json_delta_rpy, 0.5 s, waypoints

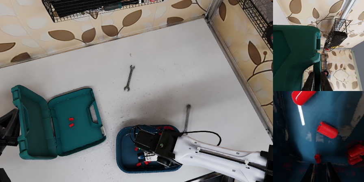R 168 -142 34, 0 -23 -97, 100 -8 2, 22. L 406 310 214, 73 -68 5, 0 7 100, 14. Camera 159 -4 768, 35 -10 -93, -29 -96 0

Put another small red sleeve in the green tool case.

{"right": {"position": {"x": -3.1, "y": -3.2, "z": -16.0}, "rotation": {"roll": -0.6, "pitch": 0.5, "yaw": 0.0}, "grip": 0.24}, "left": {"position": {"x": -0.5, "y": -0.3, "z": 0.0}, "rotation": {"roll": -0.4, "pitch": 0.5, "yaw": 0.2}, "grip": 0.00}}
